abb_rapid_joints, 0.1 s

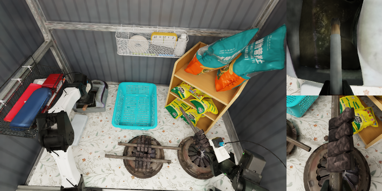R joints -24 29 40 -61 -32 -38, 180 -282 194, 70 28 -65, 42 -90 7, 16. L joints 8 118 100 -50 -6 5, 482 386 111, 35 14 -92, 8 -99 -12, 14. Camera -47 17 871, 62 2 -78, 6 -100 2
T_ROB_R: MoveAbsJ [-23.8,28.7,40.0,-60.7,-31.9,-37.6], vmax, fine, tool0;
T_ROB_R: g_MoveTo 15.7;
T_ROB_L: MoveAbsJ [7.7,117.9,99.7,-49.6,-6.1,5.4], vmax, fine, tool0;
T_ROB_L: g_MoveTo 14.4;

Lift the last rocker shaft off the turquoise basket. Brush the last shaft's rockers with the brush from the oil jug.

T_ROB_R: MoveAbsJ [-31.0,29.5,37.7,-68.5,-40.6,-47.1], vmax, fine, tool0;
T_ROB_R: g_MoveTo 0.0;
T_ROB_L: MoveAbsJ [7.9,121.4,98.7,-47.2,-6.6,4.8], vmax, fine, tool0;
T_ROB_L: g_MoveTo 0.0;
